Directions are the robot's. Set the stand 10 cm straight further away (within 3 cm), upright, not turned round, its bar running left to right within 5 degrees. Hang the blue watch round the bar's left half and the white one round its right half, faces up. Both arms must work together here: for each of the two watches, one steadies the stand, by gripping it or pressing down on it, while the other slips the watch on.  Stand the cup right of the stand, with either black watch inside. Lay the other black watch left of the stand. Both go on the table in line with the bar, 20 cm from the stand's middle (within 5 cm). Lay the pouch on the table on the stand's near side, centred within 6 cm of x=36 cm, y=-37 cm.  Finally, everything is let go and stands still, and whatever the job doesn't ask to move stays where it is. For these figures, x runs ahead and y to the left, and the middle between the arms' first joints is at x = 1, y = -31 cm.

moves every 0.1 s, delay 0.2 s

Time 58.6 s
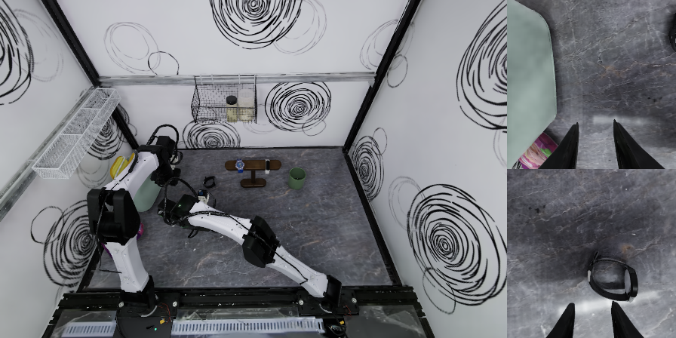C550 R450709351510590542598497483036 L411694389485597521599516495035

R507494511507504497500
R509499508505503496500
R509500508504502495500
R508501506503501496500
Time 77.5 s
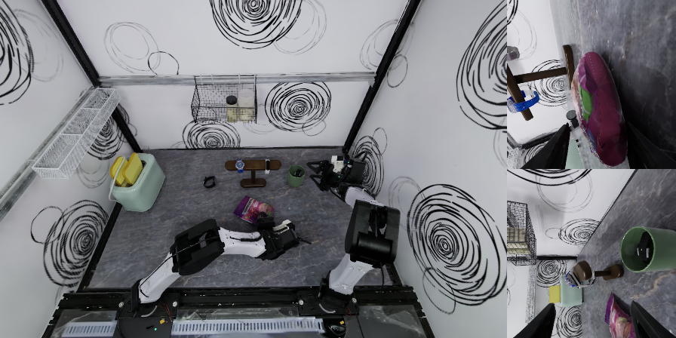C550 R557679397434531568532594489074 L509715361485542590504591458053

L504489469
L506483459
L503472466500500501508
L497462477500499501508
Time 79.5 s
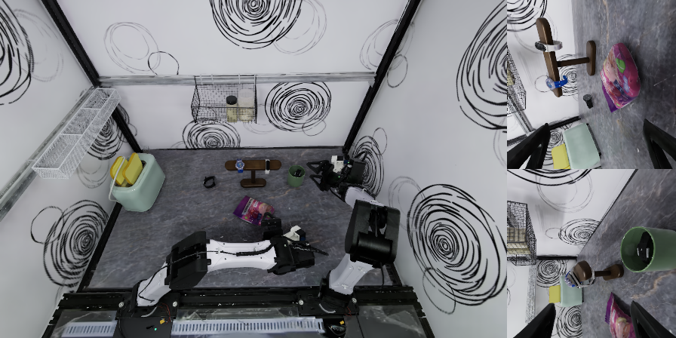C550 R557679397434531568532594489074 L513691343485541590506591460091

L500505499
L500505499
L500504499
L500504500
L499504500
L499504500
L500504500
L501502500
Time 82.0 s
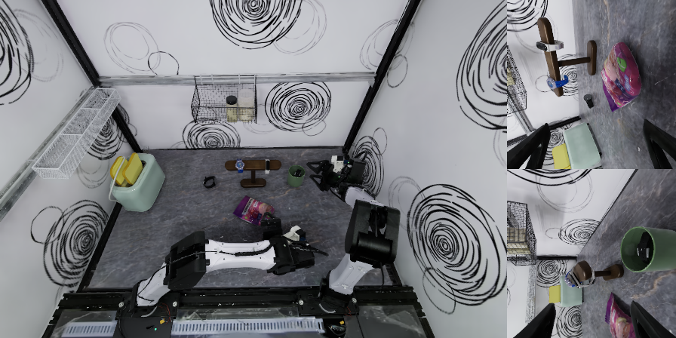C550 R557679397434531568532594489074 L512691342485541590505591460091

done
